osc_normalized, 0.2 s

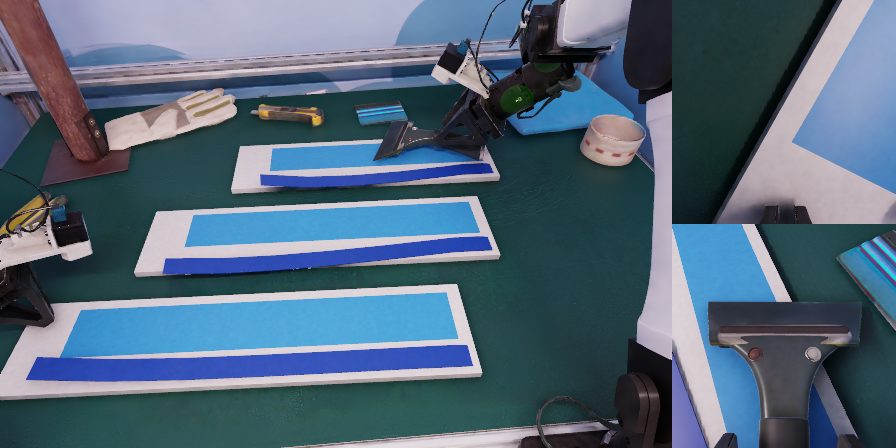R 508 -248 55, 29 68 -67, 91 -40 -1, 51. L 211 317 25, -1 -29 -96, -87 -47 15, 9. Camera -98 -37 462, 70 -2 -71, -6 -100 -3

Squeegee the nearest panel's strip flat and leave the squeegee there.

[-0.003, 0.004, -0.046, -0.002, -0.014, 0.000, -0.04, 0.001, 0.000, 0.004, -0.014, -0.007, 0.003, 0.82]
